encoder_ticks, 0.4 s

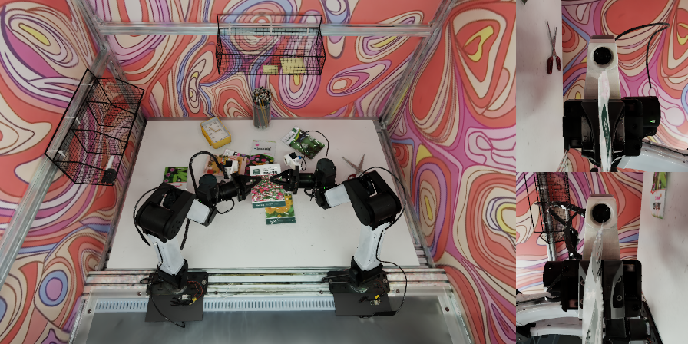R joints 21 110 42 68 -67 90, 316 -20 151, 4 100 -1, -1 -1 -100, 5. L joints -25 103 29 74 44 -90, 315 33 151, 38 -93 1, 1 1 100, 5. Camera -192 39 985, 54 -1 -84, -1 -100 0
2286,3304,2521,2819,1282,3070,5,1764,3218,2373,2894,2549,1023,5

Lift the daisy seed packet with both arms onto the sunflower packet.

2202,3272,2443,2864,1253,3074,0,1705,3275,2465,2843,2525,1034,0
